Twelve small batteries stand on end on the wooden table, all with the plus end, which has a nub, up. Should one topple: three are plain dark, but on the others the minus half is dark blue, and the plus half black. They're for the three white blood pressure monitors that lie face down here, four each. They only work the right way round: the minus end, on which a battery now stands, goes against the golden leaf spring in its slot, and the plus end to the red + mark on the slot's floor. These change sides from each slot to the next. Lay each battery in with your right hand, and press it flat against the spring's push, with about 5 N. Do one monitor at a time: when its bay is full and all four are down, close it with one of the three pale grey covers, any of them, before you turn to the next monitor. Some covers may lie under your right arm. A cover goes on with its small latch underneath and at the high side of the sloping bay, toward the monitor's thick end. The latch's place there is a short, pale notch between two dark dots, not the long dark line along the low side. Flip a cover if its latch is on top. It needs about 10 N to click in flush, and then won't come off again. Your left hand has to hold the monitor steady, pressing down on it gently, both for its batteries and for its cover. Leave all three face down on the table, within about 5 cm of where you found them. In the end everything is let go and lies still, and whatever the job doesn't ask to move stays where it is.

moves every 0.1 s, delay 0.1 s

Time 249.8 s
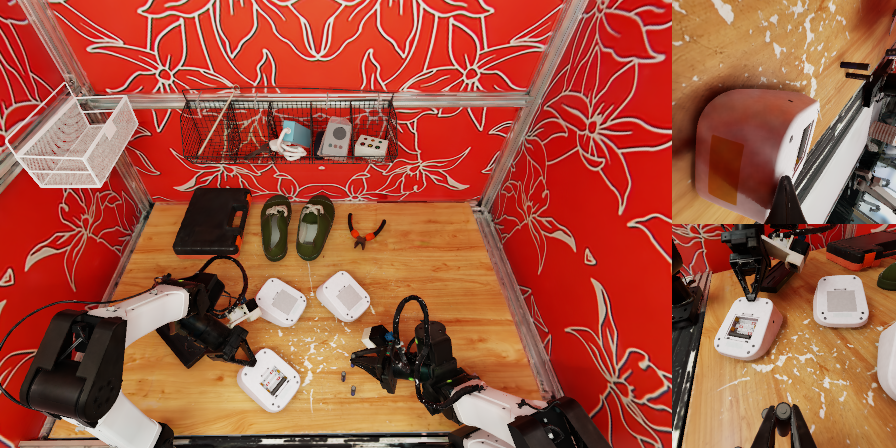C548 R506696325410536526533515593009 L451703326565570472565429474000

R491498504469523493491 L494510498500501505500
R488499505471524493491 L494510498500501505500
R488498506473525494491 L494510498500501505500
R486497507475525494491 L494510498500501505500
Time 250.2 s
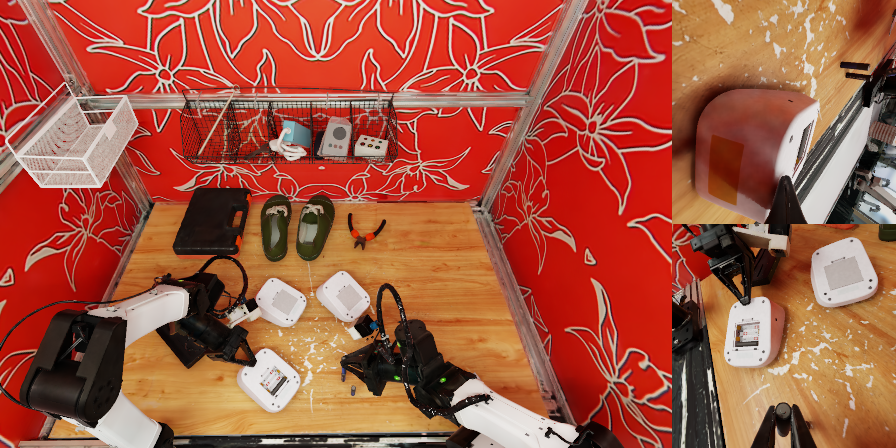C548 R500694323418550527548536580009 L451703326565570472565429474000

R485496509476526495491 L494510498500501505500
R484497509477526495491 L494510498500501505500
R484497509478525496491 L494510498500501505500
R483497508479525496491 L494510498500501505500
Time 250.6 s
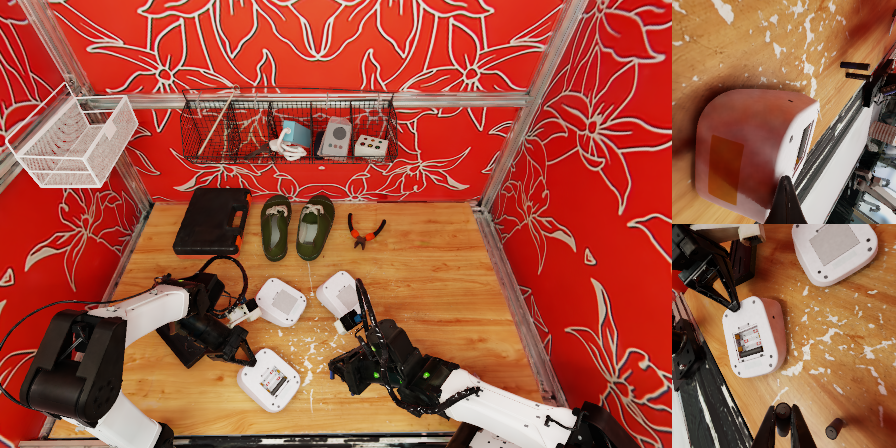C548 R494695321427562527564549559009 L451703326565570472565429474000

R482497508479525496491 L494510498500501505500
R481497506479524497491 L494510498500501505500
R481498506479524497491 L494510498500501505500
R481499505479524497491 L494510498500501505500
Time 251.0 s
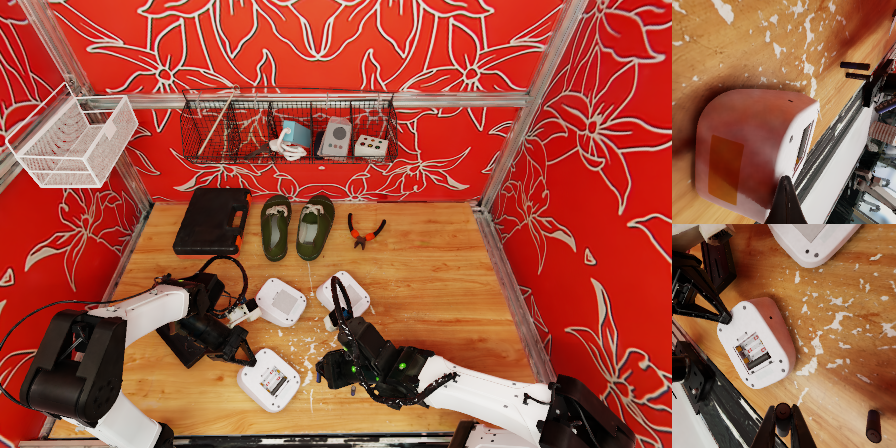C548 R487695320436572524576556534009 L451703326565570472565429474000

R480499504479523496491 L494510498500501505500
R480500503479523496491 L494510498500501505500
R480500503479523496491 L494510498500501505500
R480502502479522496491 L494510498500501505500
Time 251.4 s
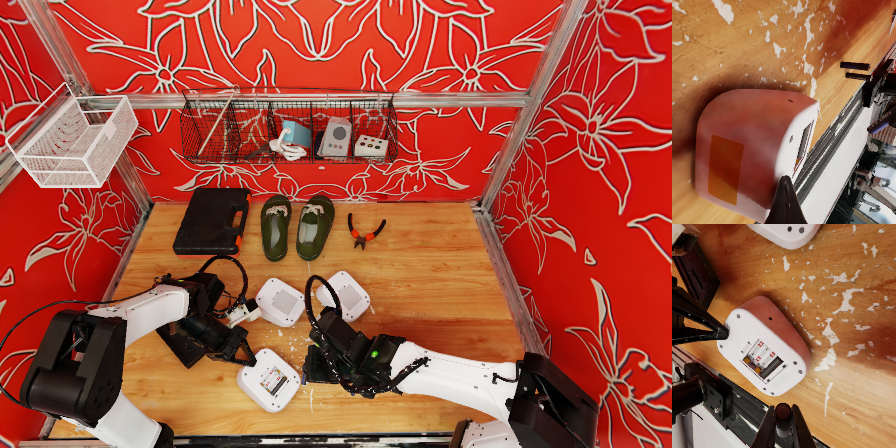C548 R480696320444580518582556507009 L451703326565570472565429474000

R480503501479522496491 L494510498500501505500
R480505500479521496491 L494510498500501505500
R479505498479521496491 L494510498500501505500
R480508497478520496491 L494510498500501505500
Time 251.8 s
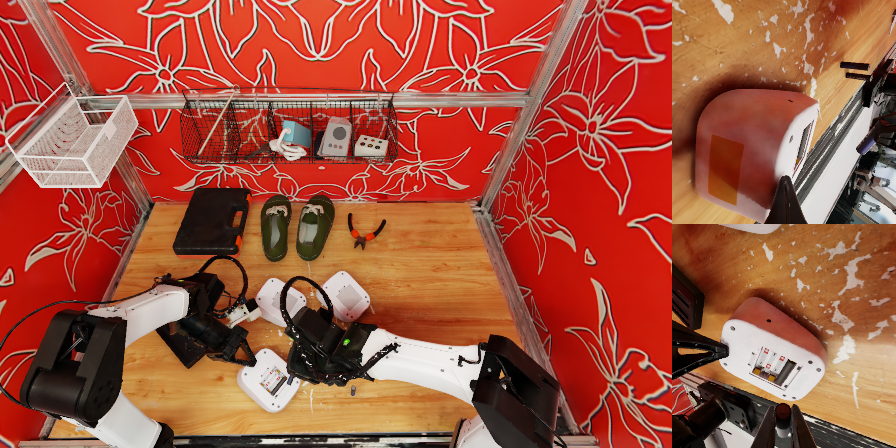C548 R474697319451586511584550480009 L451703326565570472565429474000

R480510497477520496491 L494510498500501505500
R485513498477520496491 L494510498500501505500
R489514498478519496491 L494510498500501505500
R495510499483515497491 L494510498500501505500
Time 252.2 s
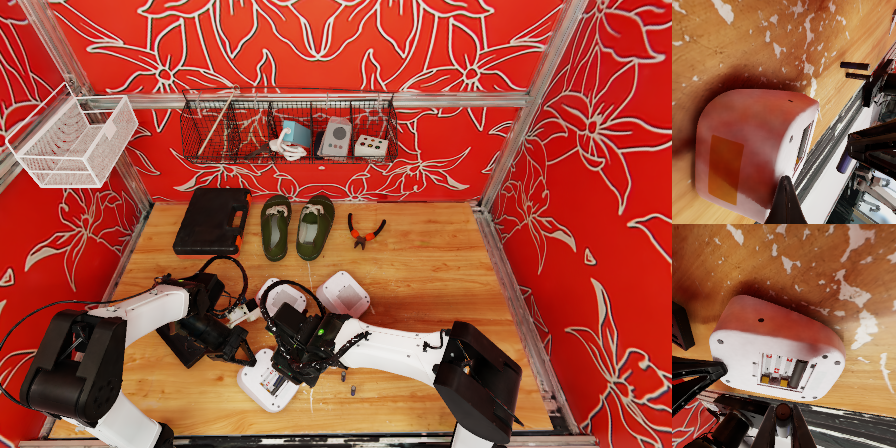C548 R468701318456590501581540456009 L451703326565570472565429474000

R496508502490510498491 L494510498500501505500
R496507504495506500491 L494510498500501505500
R495507507498504500491 L494510498500501505500
R494508508499503501491 L494510498500501505500
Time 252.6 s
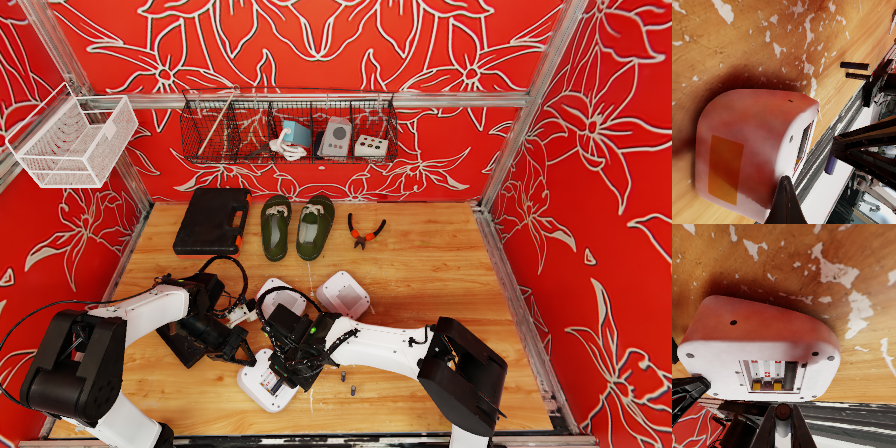C548 R467704316459591494578532446009 L451703326565570472565429474000

R493509509499503501491 L494510498500501505500
R493509510500503502491 L494510498500501505500
R494507510500503502491 L494510498500501505500
R495505510500503502491 L494510498500501505500
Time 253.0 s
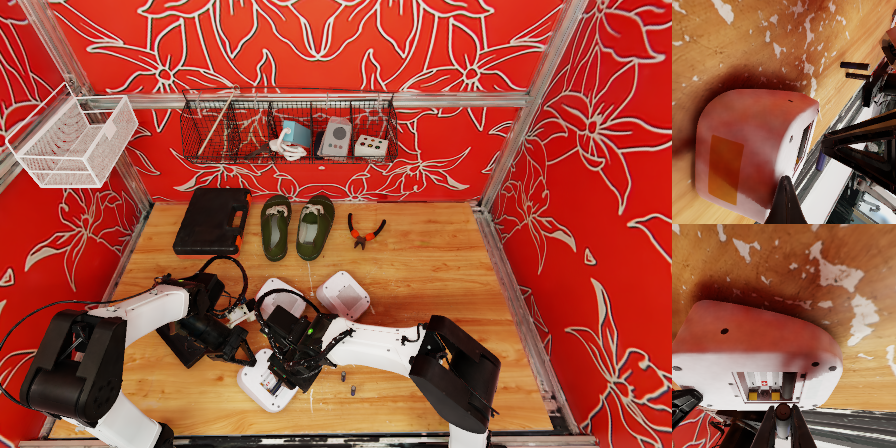C548 R466706316459591493578531445009 L451703326565570472565429474000

R497504508 L494510498500501505500
R498504508 L494510498500501505500
R498504508 L494510498500501505500
R499504507 L494510498500501505500
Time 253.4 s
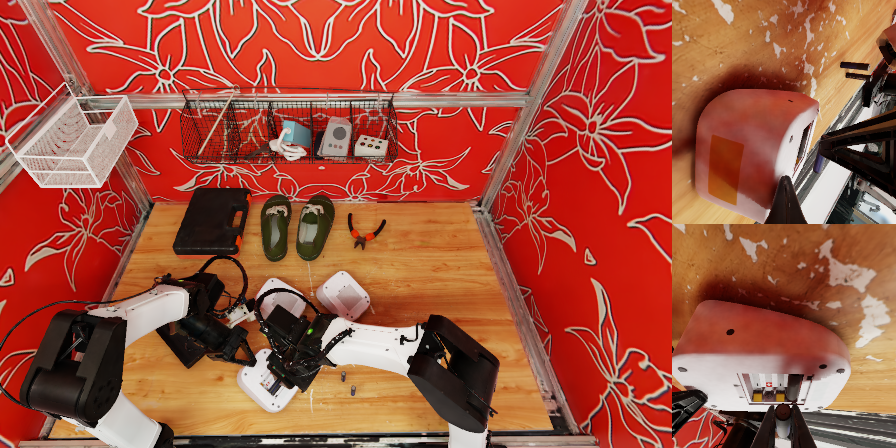C548 R466707317458590494577532445009 L451703326565570472565429474000

R499503506 L494510498500501505500
R499501504 L494510498500501505500
R498499502 L494510498500501505500
L494510498500501505500
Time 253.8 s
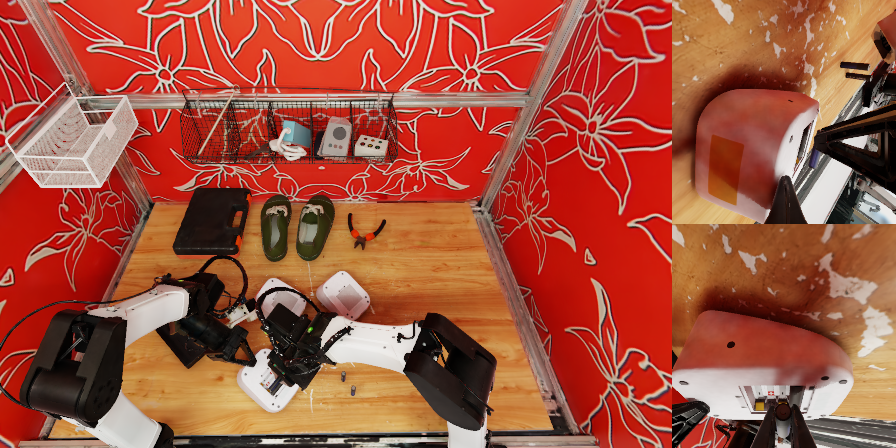C548 R466708318458590494576532443009 L451703326565570472565429474000

L494510498500501505500
L494510498500501505500
R499502501 L494510498500501505500
R498504501 L494510498500501505500
R497506501 L494510498500501505500
R497506501 L494510498500501505500
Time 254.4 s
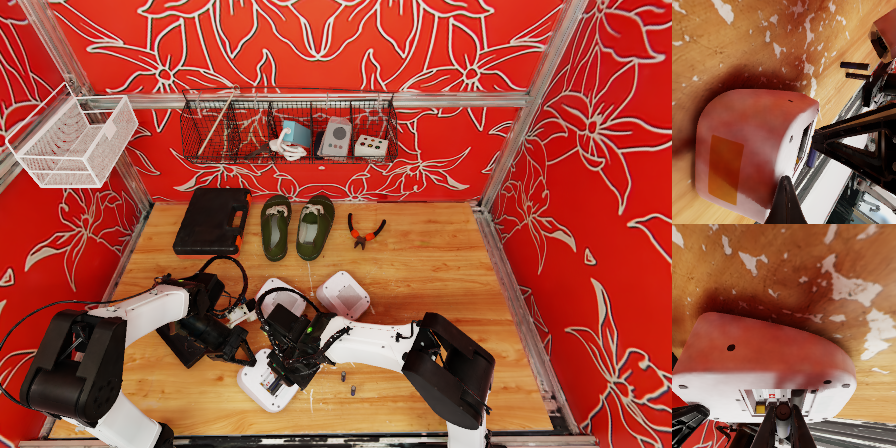C548 R465709319457590494576532443009 L451703326565570472565429474000

R498504501 L494510498500501505500
L494510498500501505500
L494510498500501505500
L494510498500501505500
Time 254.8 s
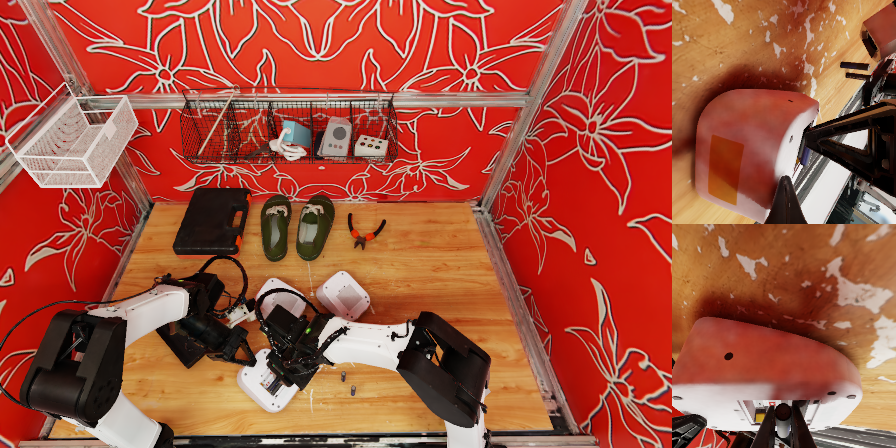C548 R465710319457590494576532443009 L451703326565570472565429474000

L494510498500501505500
L494510498500501505500
L494510498500501505500
L494510498500501505500
R501500499500500500514 L494510498500501505500
R501500499500500500512 L494510498500501505500
R501500499500500500510 L494510498500501505500
L494510498500501505500
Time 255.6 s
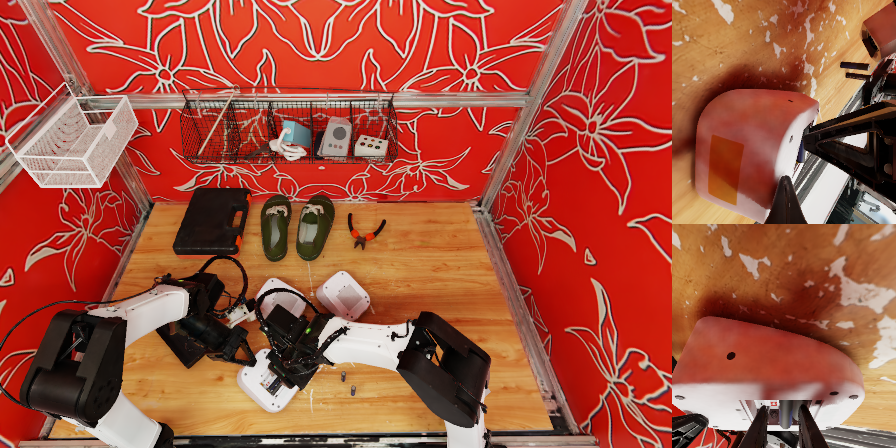C548 R464710319457590494576532443020 L451703326565570472565429474000

L494510498500501505500
L494510498500501505500
R500494492502501500500 L494510498500501505500
R498488486505501500500 L494510498500501505500
R496486484506502499500 L494510498500501505500
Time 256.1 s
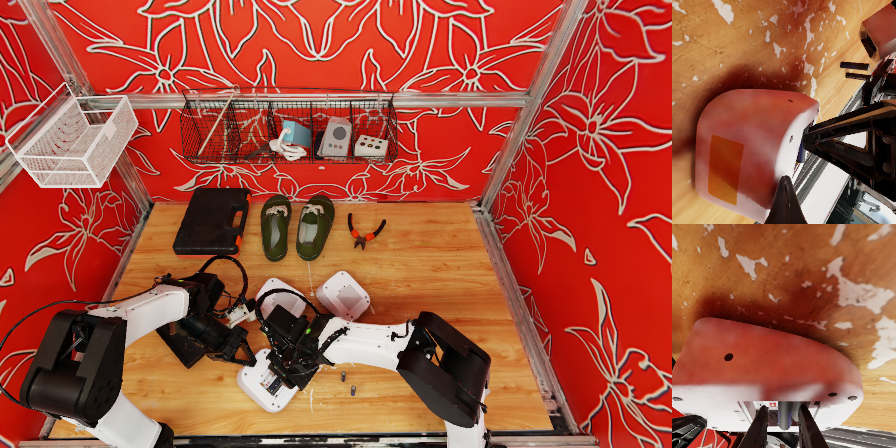C548 R465710319458590494575532442020 L451703326565570472565429474000

R493483485507502500500 L494510498500501505500
R495486489506503500500 L494510498500501505500
R498489496505503499500 L494510498500501505500
R499493500504503499487 L494510498500501505500
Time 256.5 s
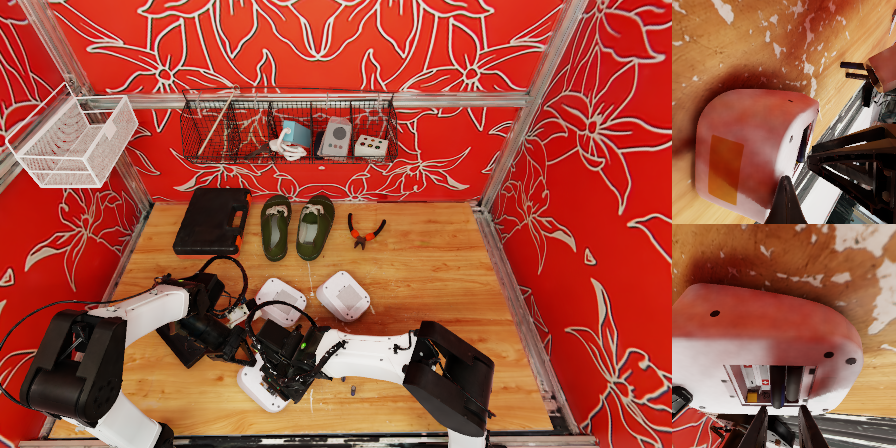C548 R463708313458591498576533444020 L451703326565570472565429474000

R499496502503502499487 L494510498500501505500
R499496502503501499493 L494510498500501505500
R498498502 L494510498500501505500
R497500502502500498500 L494510498500501505500
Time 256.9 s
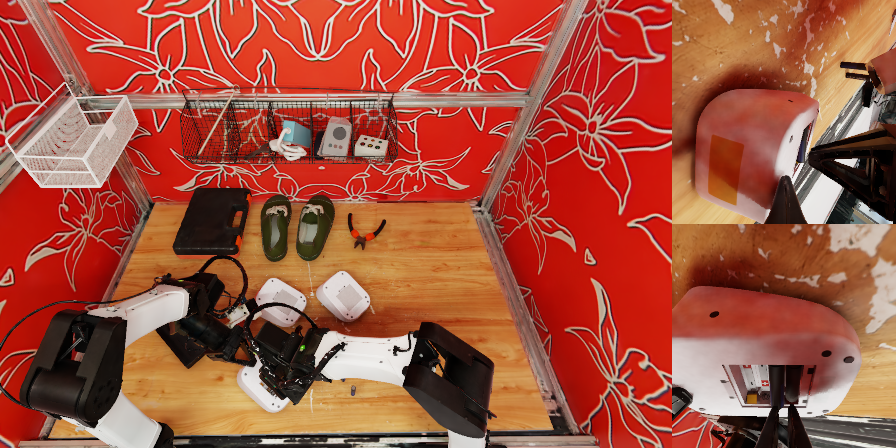C548 R463709313459591500575533443005 L451703326565570472565429474000

R497500502 L494510498500501505500
R497500501 L494510498500501505500
R497499501 L494510498500501505500
R497499501 L494510498500501505500
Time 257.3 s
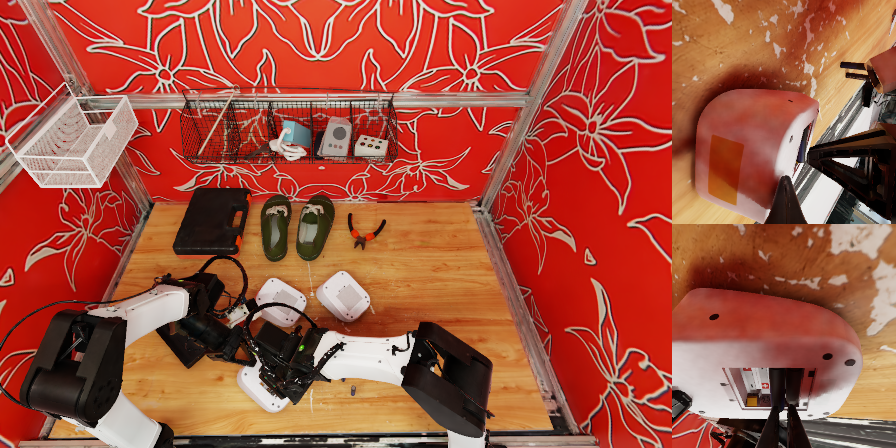C548 R463709313460591500575533443004 L451703326565570472565429474000

R497499501 L494510498500501505500
R497498501 L494510498500501505500
R498498501 L494510498500502505500
L494510498500501505500
L494510498500501505500
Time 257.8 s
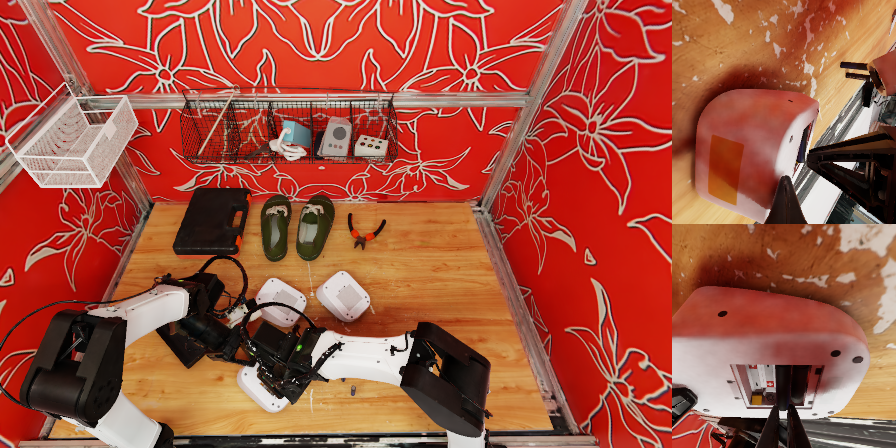C548 R462708314460592501575533443004 L451703326565570472565429474000

L494510498500501505500
L494510498500501505500
R498503499 L494510498500501505500
R497505498499500500500 L494510498500502505500
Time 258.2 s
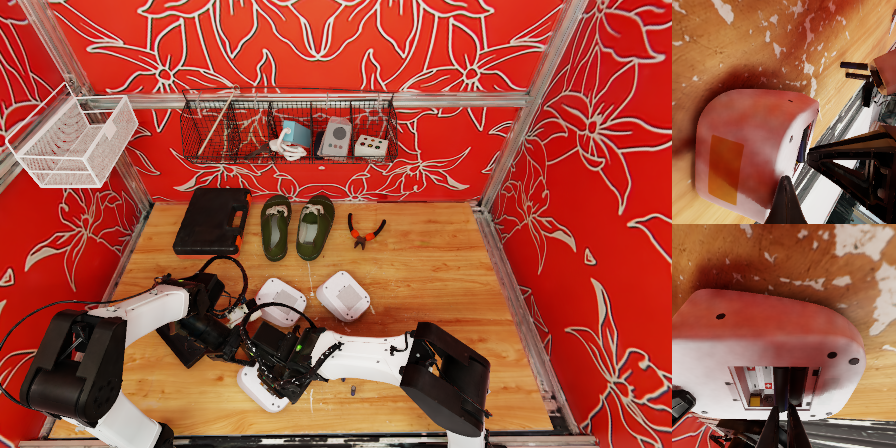C548 R462709314461592501575533443004 L451703326565570472565429474000

R501513499499500497500 L494510498500501505500
R504517501499501495500 L494510498500501505500
R507521501500501494500 L494510498500501505500
R510524502500501493500 L494510498500501505500
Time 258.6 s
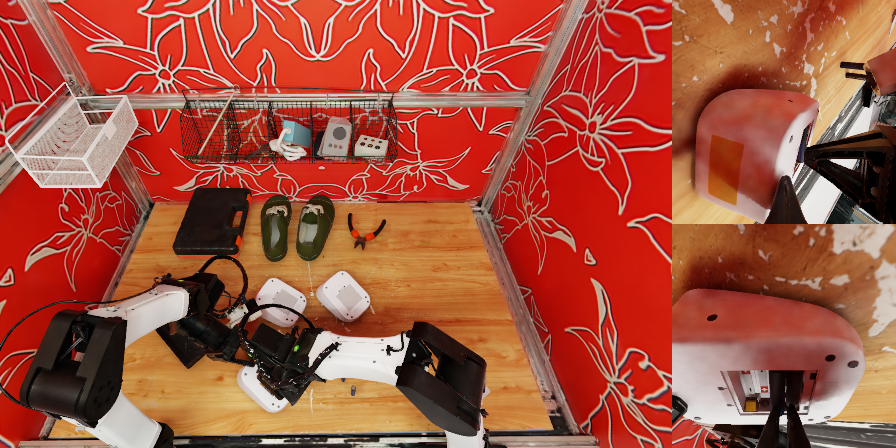C548 R462710313463593501576531443004 L451703326565570472565429474000

R512527502500502492500 L494510498500501505500
R514530502500502492500 L494510498500501505500
R516531502500502491500 L494510498500501505500
R518533502500502490500 L494510498500501505500
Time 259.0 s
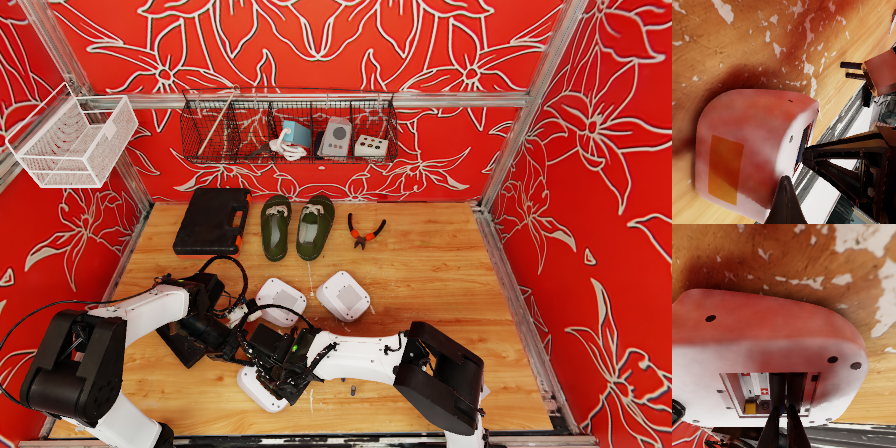C548 R462710314463593501576530443004 L451703326565570472565429474000

R520533501500502489500 L494510498500501505500
R521535502500502489500 L494510498500501505500
R522536502500502488500 L494510498500501505500
R522535502500502488500 L494510498500501505500
R522535502500503489500 L494510498500501505500
R522535501500503489500 L494510498500501505500
R522535502500503489500 L494510498500501505500
R522535502500502489500 L494510498500501505500
R522535502500502489500 L494510498500501505500
R522535502500502489500 L494510498500501505500
R522536502500503489500 L494510498500501505500
R511516501500501494500 L494510498500501505500
R501496500500500500500 L494510498500501505500
R502492499 L494510498500501505500
R503488499 L494510498500501505500
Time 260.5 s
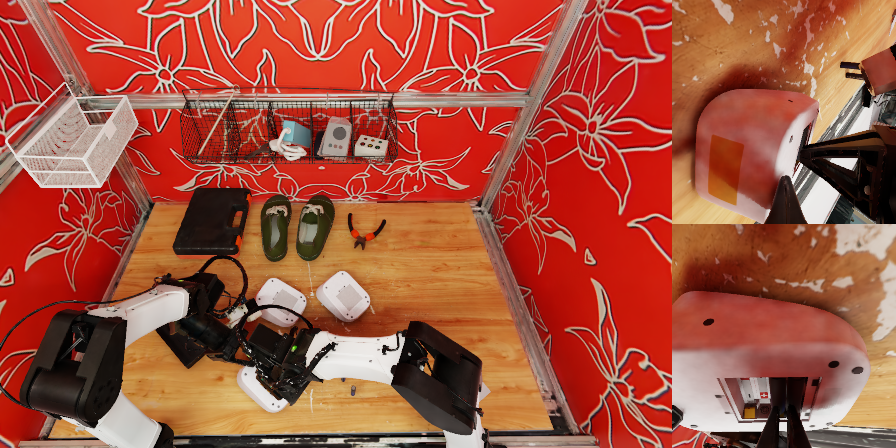C548 R462711314464593501576530443004 L451703326565570472565429474000

R506484500507497497521 L494510498500501505500
R509479500515495495521 L494510498500501505500
R516477501521492494512 L494510498500501505500
R522474503525491493500 L494510498500501505500
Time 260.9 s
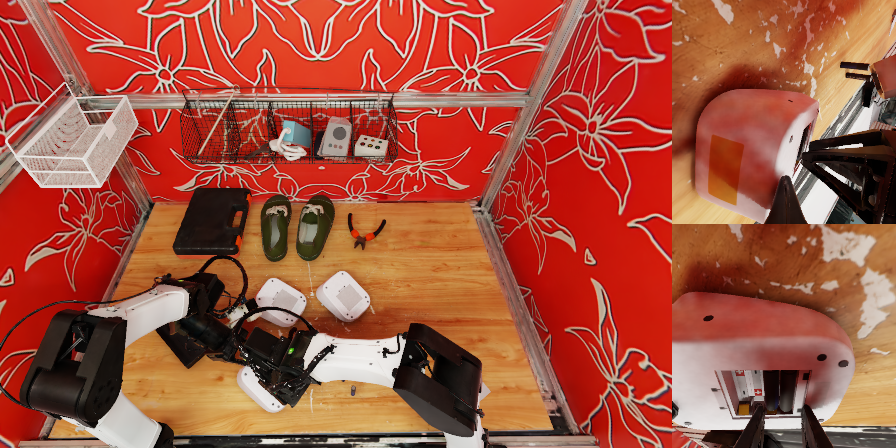C548 R463710313469595505579529447024 L451703326565570472565429474000

R529477506526491493500 L494510498500501505500
R535484507527492490500 L494510498500501505500
R538490507527492489500 L494510498500501505500
R537491508527492489500 L494510498500501505500
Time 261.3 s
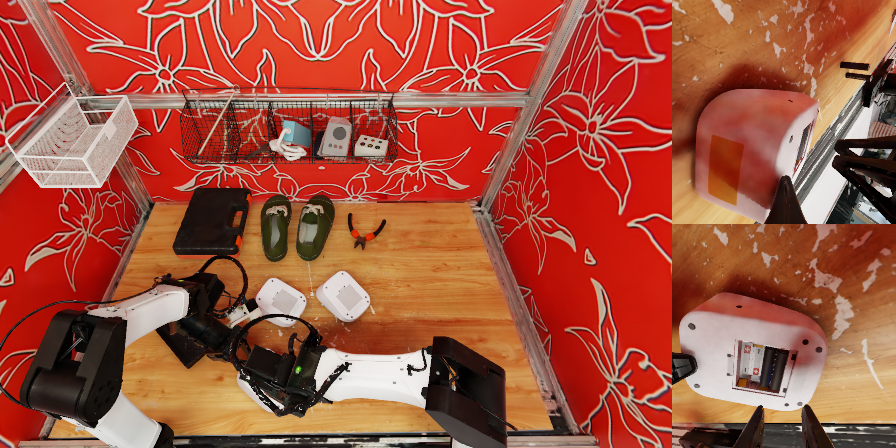C548 R468704312472593522585535460025 L451703326565570472565429474000

R536489509528492490500 L494510498500501505500
R533487510528491491500 L494510498500501505500
R531486510529491492500 L494510498500501505500
R531486510529491493500 L494510498500501505500
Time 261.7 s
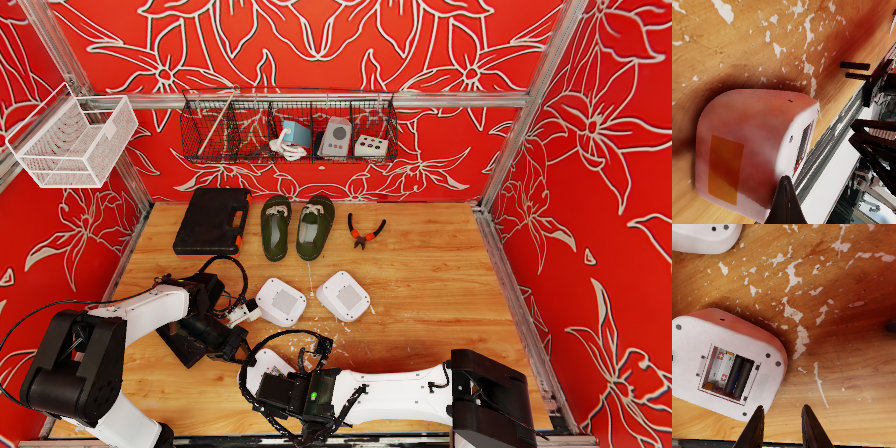C548 R479703312481589542592531476025 L451703326565570472565429474000

R531487511529492493500 L494510498500501505500
R530486511529492493500 L494510498500501505500
R529485511529492493500 L494510498500501505500
R529485510530492493500 L494510498500501505500
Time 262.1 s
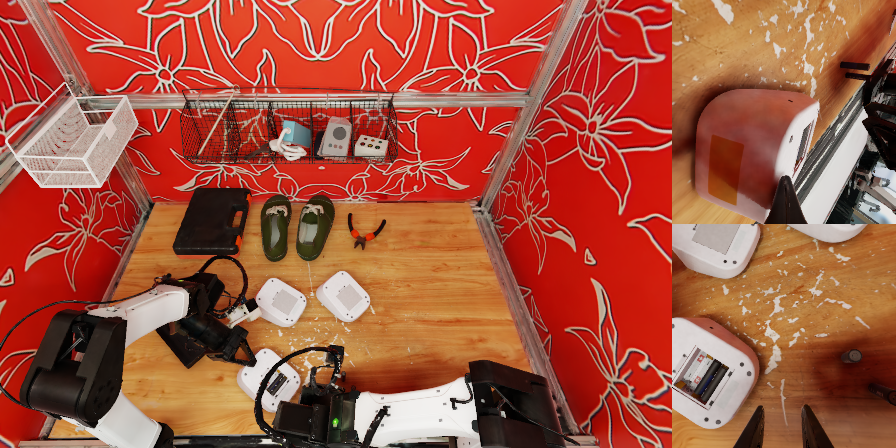C548 R489702312483576563597525496025 L451703326565570472565429474000

R529485509530493493500 L494510498500501505500
R529485509530493493500 L494510498500501505500
R529485509529493493500 L494510498500501505500
R529485508529493494500 L494510498500501505500
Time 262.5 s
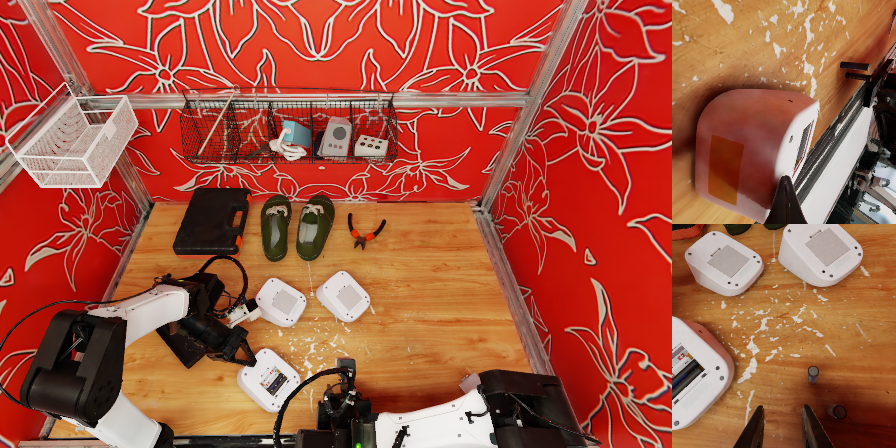C548 R497701312483561577598516509025 L451703326565570472565429474000

R520485507522496497500 L494510498500501505500
R517487507522496497500 L494510498500501505500
R516489506522495497500 L494510498500501505500
R516492505519496497500 L494510498500501505500
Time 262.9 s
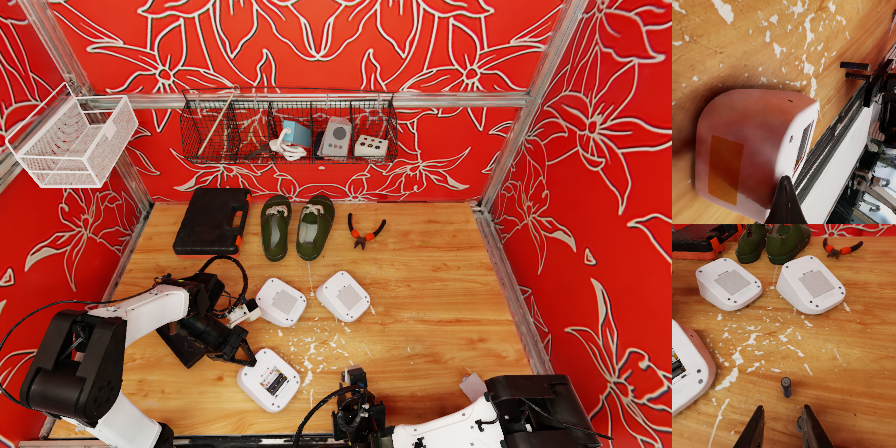C548 R504700313480543588598505520025 L451703326565570472565429474000

R510495504513498499500 L494510498500501505500
R502496504508500503500 L494510498500502505500
R502501503506501503500 L494510498500501505500
R505506503504501501500 L494510498500501505500
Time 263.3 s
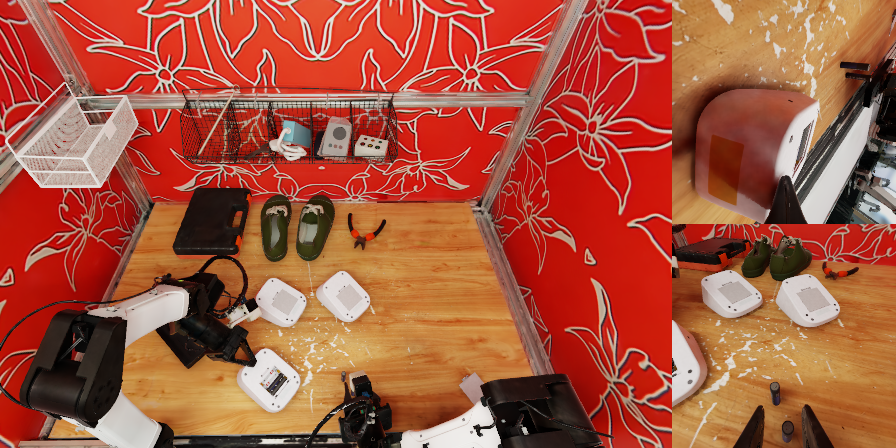C548 R506700313477534591597500524025 L451703326565570472565429474000

R505505503504501500500 L494510498500501505500
R505505503503501501500 L494510498500501505500
R505505502503501501500 L494510498500502505500
R506505502 L494510498500501505500
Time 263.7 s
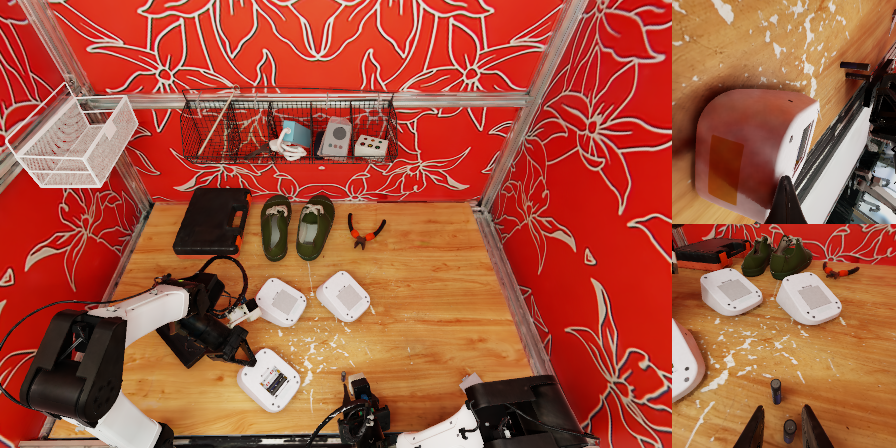C548 R506702314477533592597500524025 L451703326565570472565429474000

R507502503 L494510498500501505500
R507500503 L494510498500501505500
R507499503 L494510498500501505500
R507498503 L494510498500501505500
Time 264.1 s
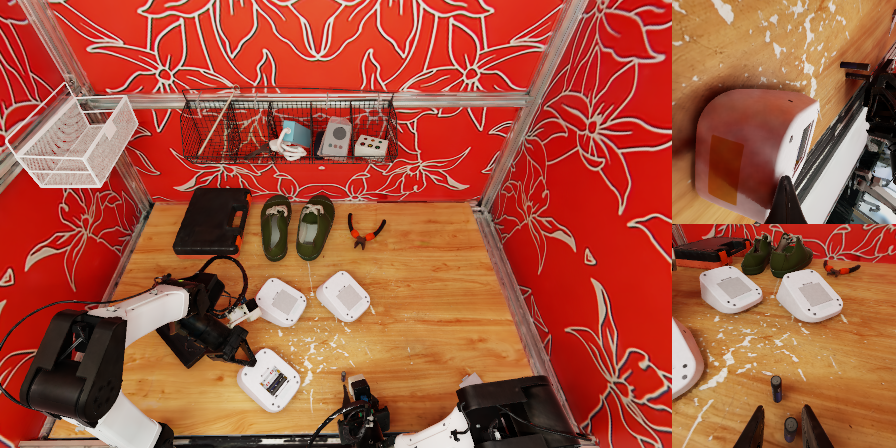C548 R506703313477533592597501524025 L451703326565570472565429474000

R507499503 L494510498500501505500
R508499503 L494510498500501505500
R506498502 L494510498500502505500
R503498502 L494510498500501505500
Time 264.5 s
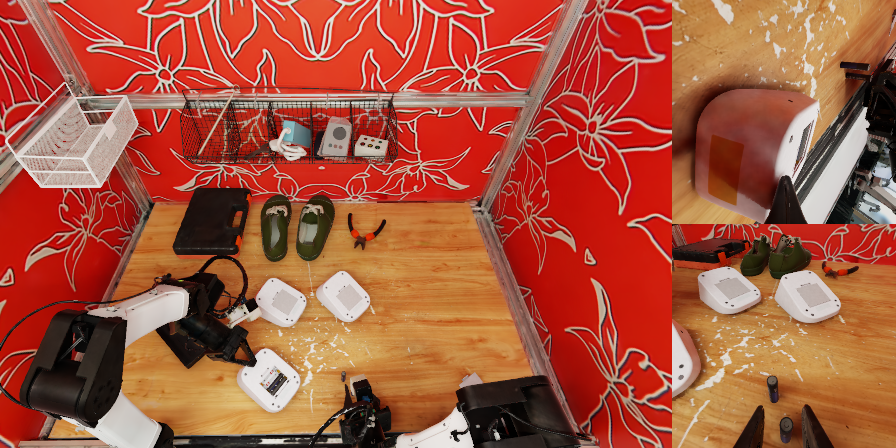C548 R507703314477532592597500524025 L451703326565570472565429474000

R501498501 L494510498500501505500
L494510498500501505500
L494510498500501505500
L494510498500501505500
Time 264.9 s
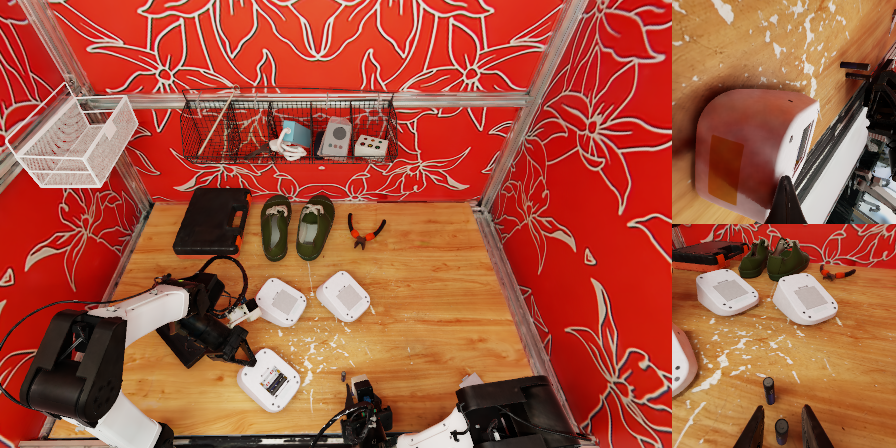C548 R507703314478530593597499523025 L451703326565570472565429474000

L494510498500501505500
L494510498500501505500
L494510498500502505500
L494510498500501505500
R500506500 L494510498500501505500
R500511499 L494510498500501505500
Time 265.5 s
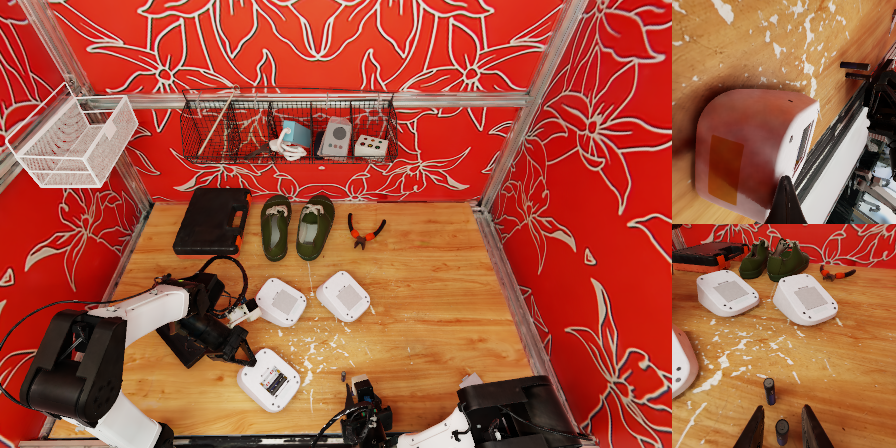C548 R507703314478530593597500523025 L451703326565570472565429474000

R500513499 L494510498500501505500
R499513499 L494510498500501505500
R498511499 L494510498500501505500
R498511499 L494510498500502505500
